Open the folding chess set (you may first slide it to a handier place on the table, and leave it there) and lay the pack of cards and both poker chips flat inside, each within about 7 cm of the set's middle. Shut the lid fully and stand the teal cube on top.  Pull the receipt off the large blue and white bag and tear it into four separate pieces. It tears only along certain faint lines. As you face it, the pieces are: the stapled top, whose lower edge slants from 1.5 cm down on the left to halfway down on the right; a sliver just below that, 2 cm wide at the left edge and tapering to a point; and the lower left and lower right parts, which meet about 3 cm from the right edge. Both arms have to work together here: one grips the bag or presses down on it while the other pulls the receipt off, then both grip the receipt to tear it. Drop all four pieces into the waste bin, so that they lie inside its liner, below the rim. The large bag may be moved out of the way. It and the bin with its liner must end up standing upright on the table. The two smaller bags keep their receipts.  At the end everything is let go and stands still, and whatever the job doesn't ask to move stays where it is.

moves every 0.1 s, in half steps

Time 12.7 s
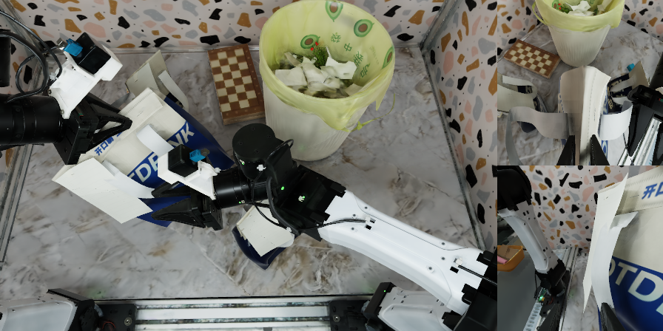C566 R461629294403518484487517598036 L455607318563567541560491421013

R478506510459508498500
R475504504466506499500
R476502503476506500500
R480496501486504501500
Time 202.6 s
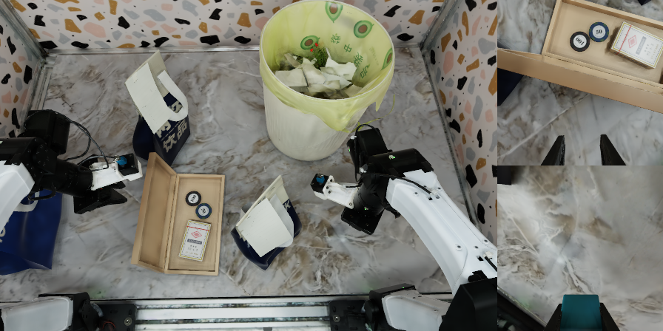C566 R556687305502600498550501586029 L433675314546588510525498403030

L560542511503494503500
L573522511503492503500
L574506510503490503500
L571498510501488501500
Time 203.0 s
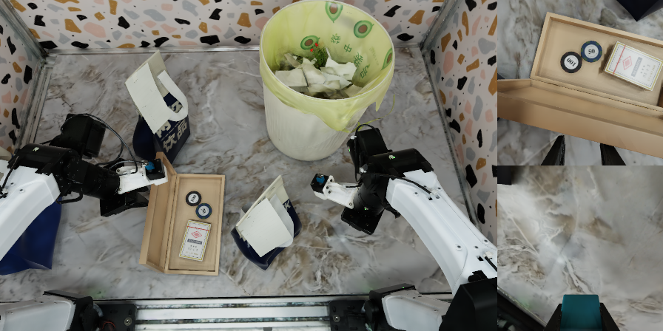C566 R556687305502600498550501586029 L446678314545589509523498403030

L574496510500488503500
L576504511501488501500
L580510515501488501500
L578528518501486501500
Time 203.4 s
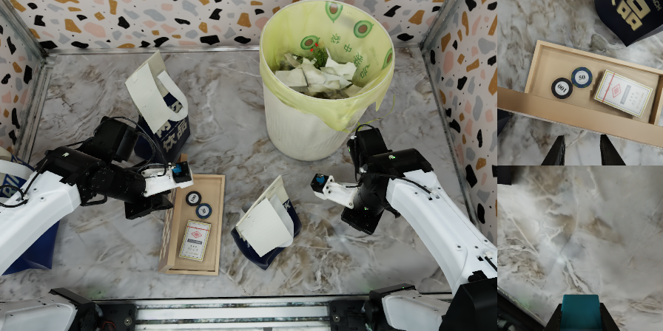C566 R556687305502600498550501586029 L458677312545589509522498403030

L575538521501486501500
L571550523503486503500
L565560523504486501500
L554570521503488503500
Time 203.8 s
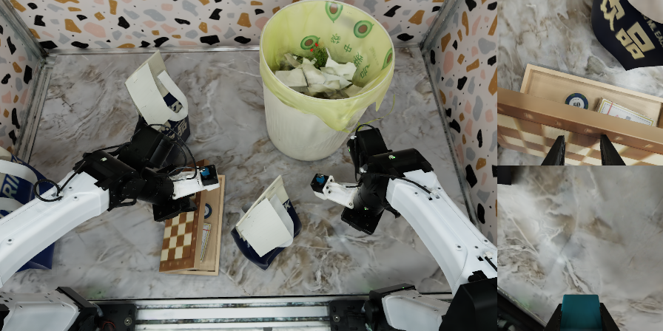C566 R556687305502600498550501586029 L470683312545589509523498403030

L541572518503488503500
L527558518503490503500
L521550516504490501500
L516546515504492501500
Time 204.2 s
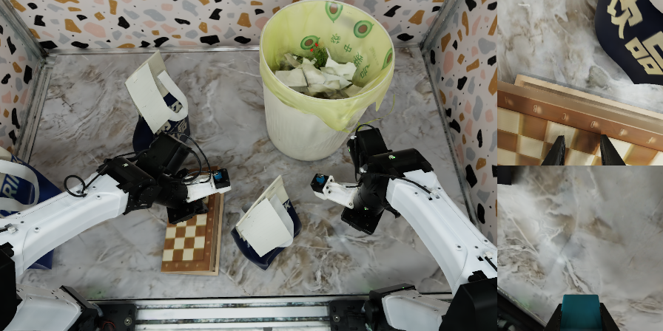C566 R556687305502600498550501586029 L474689313545589510525498403030

L512546511503492503500
L507546507502494504500
L503544505502494504500
L500542503502494504500
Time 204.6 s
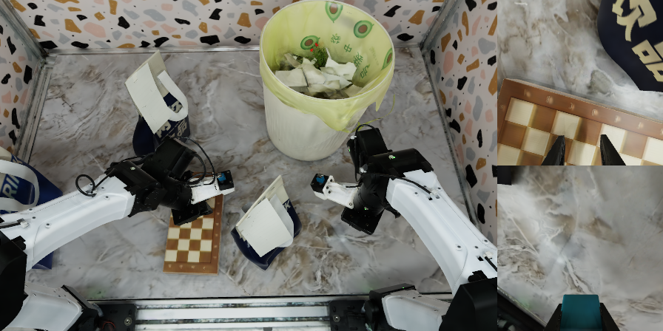C566 R556687305502600498550501586029 L476692314545589510526498404030

L499542501500494506500
L499542501500494506500
L499544501500496506500
L497540500500496506500
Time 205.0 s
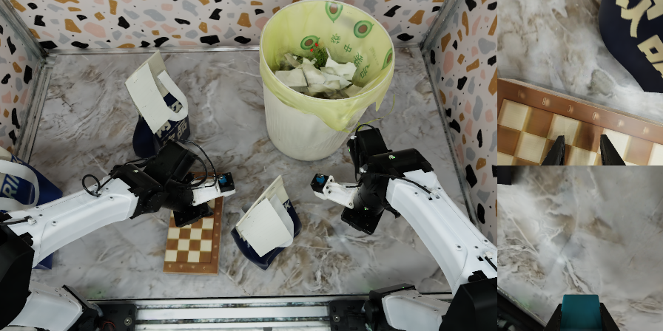C566 R556687305502600498550501586029 L476695314545589510527498404030

L496534502500496506500
L496526502500496506500
L497526503500496506500
L496526502500496506500
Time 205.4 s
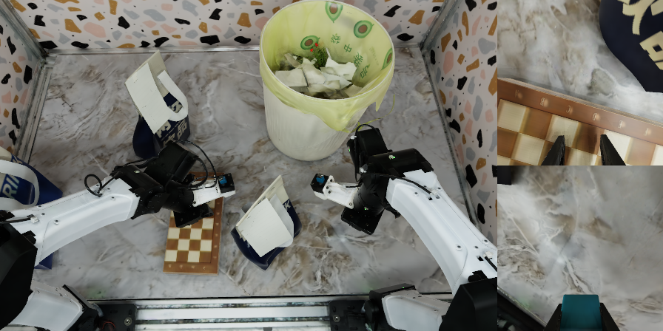C566 R556687305502600498550501586029 L476696314544589510527498404030

L496526502500496506500
L497522500502496504500
L497512500
L497508500
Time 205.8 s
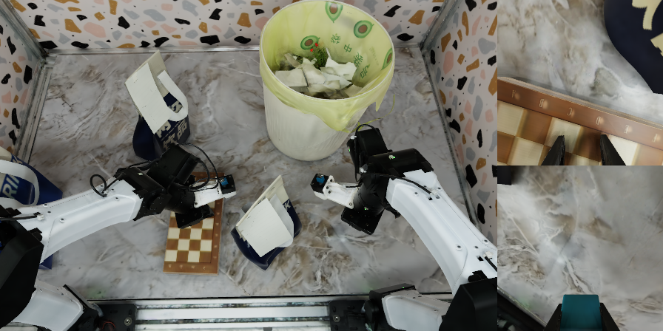C566 R556687305502600498550501586029 L476698314543589512528499404030

L497508497
L496508496
L496508496
L494508495
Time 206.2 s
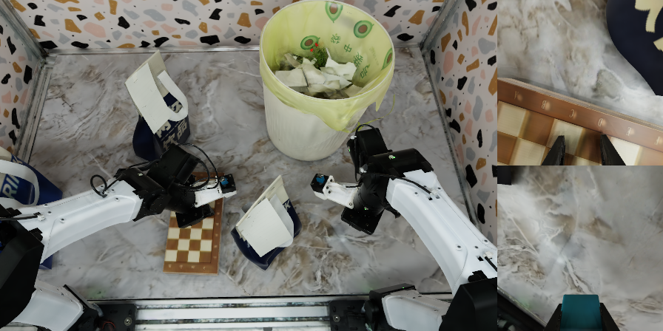C566 R556687305502600498550501586029 L476698315544589513528500404030

L494506495
R486462522506500503490 L498480496
R471422544510500504490 L501452499500500500500
R463402553514502505490 L499444499
R466412542510504504490 L499436504
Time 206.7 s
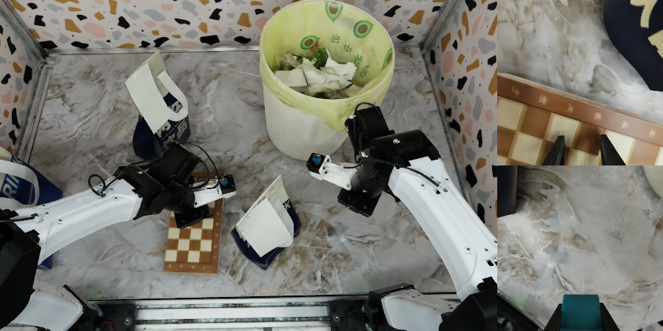C566 R551674314499600509549492587029 L475696313541590511529498404030

R473434519501506501490 L500434508504500496500
R483462504494506500490 L500444508504500496500
R475444516500506503490 L469430510505494494500
R465422527506508505490 L437412513504488493500
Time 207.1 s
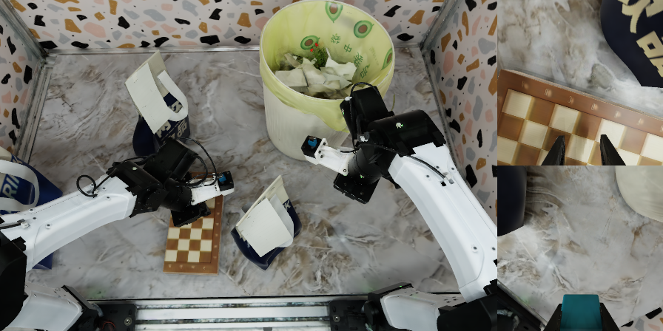C566 R547664318497599513550490586029 L473691314541591512531498405030

R455410535512506508490 L420404517505484491500
R458418532510508509490 L423412511505486491500
R464434522506508508490 L434426502501492493500
R475462513499508504490 L457444497501498493500
